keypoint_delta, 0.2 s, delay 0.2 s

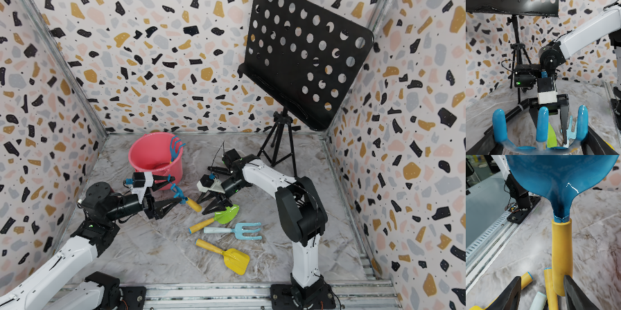R -92 722 379, -81 40 -44, -43 11 90, 44. L -167 596 366, 92 -1 40, 40 1 -92, 73. Camera 881, 1 76 64, 100 -1 0

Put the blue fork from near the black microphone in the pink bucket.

R504462477521569534541571551 L503452508447515626446520527
